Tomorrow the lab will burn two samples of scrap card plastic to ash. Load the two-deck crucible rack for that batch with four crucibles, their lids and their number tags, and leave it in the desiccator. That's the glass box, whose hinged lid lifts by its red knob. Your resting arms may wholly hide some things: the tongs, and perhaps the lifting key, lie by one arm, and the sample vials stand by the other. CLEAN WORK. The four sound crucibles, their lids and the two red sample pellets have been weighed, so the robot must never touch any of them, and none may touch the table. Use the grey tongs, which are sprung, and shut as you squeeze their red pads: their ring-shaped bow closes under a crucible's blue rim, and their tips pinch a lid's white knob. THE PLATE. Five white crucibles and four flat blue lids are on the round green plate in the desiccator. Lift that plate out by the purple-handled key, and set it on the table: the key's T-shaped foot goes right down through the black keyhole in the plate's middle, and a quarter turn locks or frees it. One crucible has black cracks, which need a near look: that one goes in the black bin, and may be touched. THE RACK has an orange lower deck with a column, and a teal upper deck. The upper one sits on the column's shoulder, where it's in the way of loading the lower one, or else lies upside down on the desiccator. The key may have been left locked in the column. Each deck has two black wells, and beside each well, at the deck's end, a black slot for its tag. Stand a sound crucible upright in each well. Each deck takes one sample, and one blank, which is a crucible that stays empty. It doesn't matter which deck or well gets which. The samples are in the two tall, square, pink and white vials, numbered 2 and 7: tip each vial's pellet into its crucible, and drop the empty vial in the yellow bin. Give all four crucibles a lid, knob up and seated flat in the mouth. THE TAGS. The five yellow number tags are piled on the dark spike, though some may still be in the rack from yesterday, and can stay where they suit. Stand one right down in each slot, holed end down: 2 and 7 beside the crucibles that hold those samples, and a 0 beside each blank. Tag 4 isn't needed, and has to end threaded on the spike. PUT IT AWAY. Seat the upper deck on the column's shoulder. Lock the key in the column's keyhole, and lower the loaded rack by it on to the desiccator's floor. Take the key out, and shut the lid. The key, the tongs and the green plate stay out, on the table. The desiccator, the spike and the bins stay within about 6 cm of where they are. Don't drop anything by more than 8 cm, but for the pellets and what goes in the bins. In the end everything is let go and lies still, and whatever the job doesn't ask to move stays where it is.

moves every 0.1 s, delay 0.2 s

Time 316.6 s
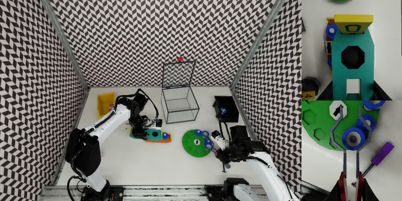C551 R588703320488596525589500545028 L497688345536593491491494401056

L519503522505497499490
L515504520506497499490
L514505519506498499490
L514505518505499499490
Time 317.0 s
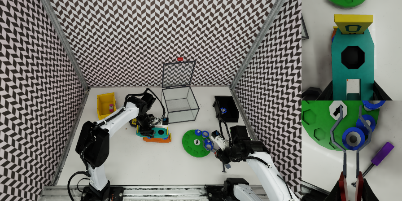C551 R588703320488596525589500545028 L504692349536593491492493401056

L512504516505499499490
L511502516505499499490
L511500515506499499490
L510499515506499499490
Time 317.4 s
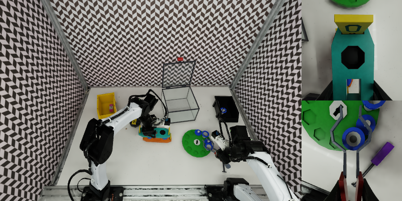C551 R588703320488596525589500545028 L506697351536593491492493401056

L510500515505499499490
L509500514505498499490
L508497513505498499490
L507494512505499499490
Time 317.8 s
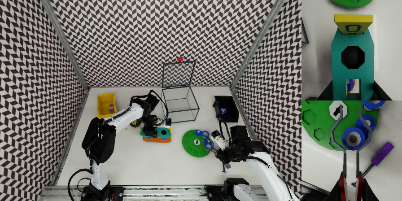C551 R588703320488596525589500545028 L508699352536593491492494400056

L506494511505499499490
L505494511505499499490
L505494511505499499490
L505494510504499499490
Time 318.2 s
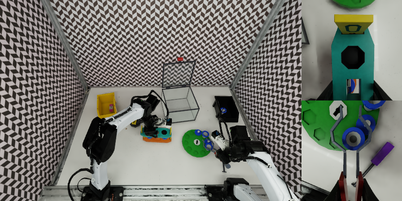C551 R588703320488596525589500545028 L508699352536593492493494400056

L503495507503499499490
L501498504
hold
hold
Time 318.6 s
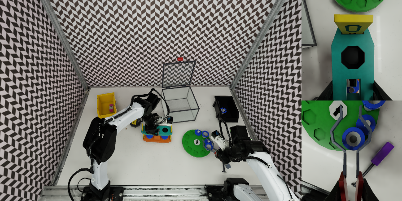C551 R588703320488596525589500545028 L510698355537593496494498400056

hold
L501503500
L503505500
L503505500
L502504499
L501503499
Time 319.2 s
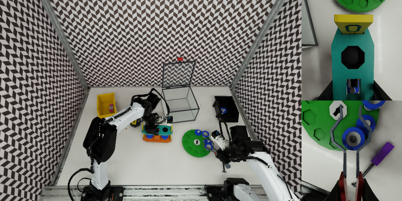C551 R588703320488596525589500545028 L510698355537593497494499400056

L500502499
L500502499
L500502498
L500502498
L500502499
L499502499
L499502499
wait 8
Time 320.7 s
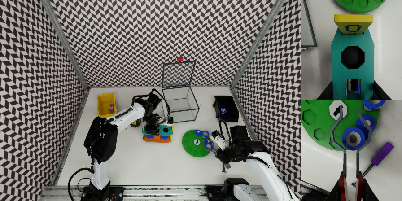C551 R588703320488596525589500545028 L511699355537593496494498400056

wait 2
L500501500
L500502500
L500503500
L500503500
L500503499
L500502499
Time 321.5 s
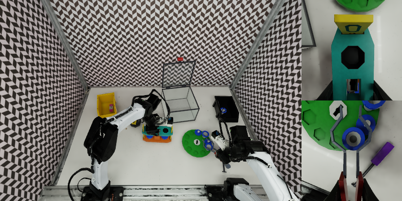C551 R588703320488596525589500545028 L510700355537593496494498400056

hold
L500501501
L500500502
L500501503
